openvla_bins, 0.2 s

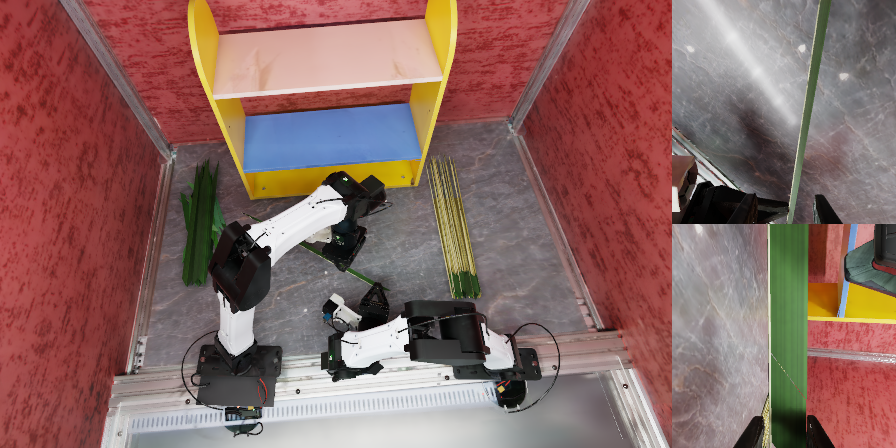R 97 161 918, 20 -74 64, 5 -65 -76, 21. L 23 91 912, 4 65 76, 47 -68 56, 30. Camera 968, -2 -48 -88

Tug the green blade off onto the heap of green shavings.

128 128 128 129 129 128 0 128 128 128 128 128 129 87
